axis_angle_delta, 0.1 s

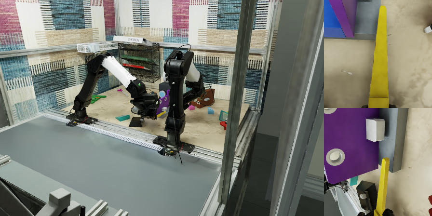R 238 -174 92, 2 81 -59, -1 -59 -81, 22. L 143 -111 48, 68 -7 -73, -3 -100 7, 17. Camera -864 -705 576, 82 44 -37, 47 -88 0

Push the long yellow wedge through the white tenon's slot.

right gripper: 2.3
left position: 0.3 1.5 -0.6; rotation: 0.93 -0.36 0.08 4.5; gripper: 0.2
